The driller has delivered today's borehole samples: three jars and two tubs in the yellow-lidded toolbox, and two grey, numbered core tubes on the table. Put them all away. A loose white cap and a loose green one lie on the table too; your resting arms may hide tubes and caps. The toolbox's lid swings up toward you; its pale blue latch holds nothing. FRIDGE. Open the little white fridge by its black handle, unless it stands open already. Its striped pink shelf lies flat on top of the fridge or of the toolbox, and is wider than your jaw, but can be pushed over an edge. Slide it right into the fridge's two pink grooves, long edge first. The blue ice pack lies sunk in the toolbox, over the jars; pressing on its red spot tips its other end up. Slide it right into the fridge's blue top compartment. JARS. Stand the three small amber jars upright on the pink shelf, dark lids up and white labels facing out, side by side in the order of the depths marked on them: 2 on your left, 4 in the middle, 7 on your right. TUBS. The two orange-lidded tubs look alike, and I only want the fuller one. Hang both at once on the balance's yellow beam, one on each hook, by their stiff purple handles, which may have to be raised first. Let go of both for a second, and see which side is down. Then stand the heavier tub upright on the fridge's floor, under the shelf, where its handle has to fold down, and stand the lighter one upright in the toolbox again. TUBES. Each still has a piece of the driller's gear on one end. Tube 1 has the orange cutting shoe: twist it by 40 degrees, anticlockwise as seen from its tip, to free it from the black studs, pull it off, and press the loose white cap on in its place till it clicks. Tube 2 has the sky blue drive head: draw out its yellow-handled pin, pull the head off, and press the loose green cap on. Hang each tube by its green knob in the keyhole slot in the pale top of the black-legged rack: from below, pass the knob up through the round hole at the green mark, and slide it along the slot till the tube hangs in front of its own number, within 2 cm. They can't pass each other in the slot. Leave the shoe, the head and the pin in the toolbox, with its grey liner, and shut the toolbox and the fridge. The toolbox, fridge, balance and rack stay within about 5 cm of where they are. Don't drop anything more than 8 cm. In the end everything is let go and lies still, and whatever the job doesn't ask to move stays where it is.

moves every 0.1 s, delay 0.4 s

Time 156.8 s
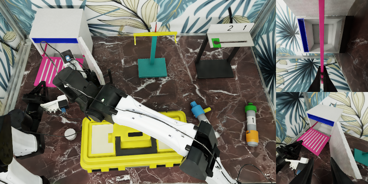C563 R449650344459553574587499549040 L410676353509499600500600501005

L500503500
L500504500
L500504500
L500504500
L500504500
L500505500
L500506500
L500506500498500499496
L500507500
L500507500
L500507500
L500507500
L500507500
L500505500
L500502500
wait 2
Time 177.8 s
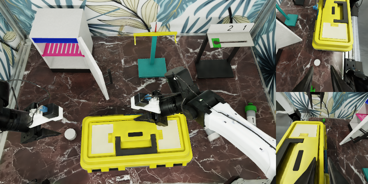C563 R497663314416554496493497600029 L440659302563577511517500401042

R498505500
R498505500
R498504500
R498503499
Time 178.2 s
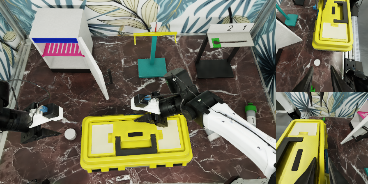C563 R497665313416554495493498600029 L440659302563577511517500401042

hold
hold
hold
R500500499500499500478
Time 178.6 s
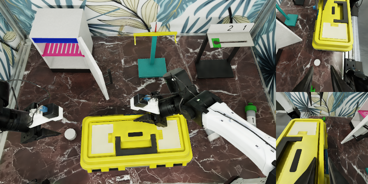C563 R497666314416555495493499600029 L440659302563577511517500401042

R500500499500499500478
R500500500500499500490
R500500497
R500500497
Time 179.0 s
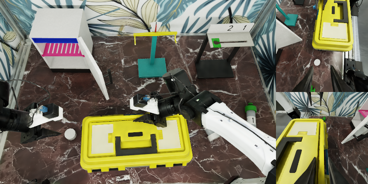C563 R497666313416555494493500600023 L440659302563577511517500401042

R500500498
R501493497503499500490
R501486496508499501490
R502475493516500501490
R503465491523500502490
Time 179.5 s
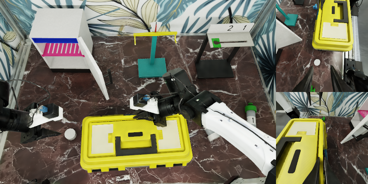C563 R497666314416555495494499600011 L440659302563577511517500401042

R503456487527500503490
R503453484529500504504
R504455481528500505500
R504455478529500506490
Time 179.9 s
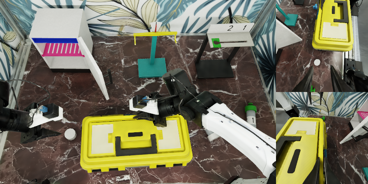C563 R497665314417556498493492599011 L440659302563577511517500401042

R504457475529500506490
R504459472528500506504
R504462470528499506500
R505465468527499506490
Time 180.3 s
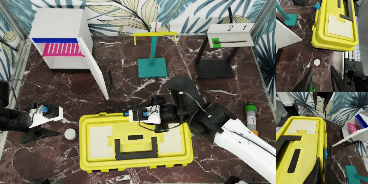C563 R497655309417554513492466594011 L440659302563577511517500401042

R505468466527499506490
R505471464527499506504
R505477463527499505500
R505481463526499505490
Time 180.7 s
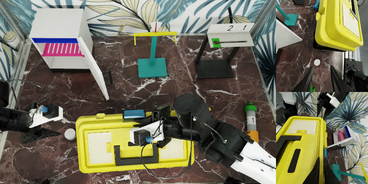C563 R498646301416547528493440580011 L440659302563577511517500401042

R505488463525499505490
R505493463525499505490
R505499463524500504490
R504504464524500503490
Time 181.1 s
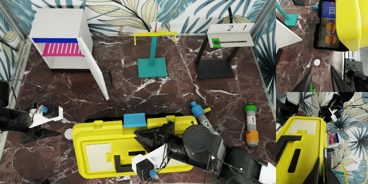C563 R498640290415535539494419559011 L440659302563577511517500401042

R505507466523501503490
R505509467523501503490
R504509479515501502490
R504510482513502502490
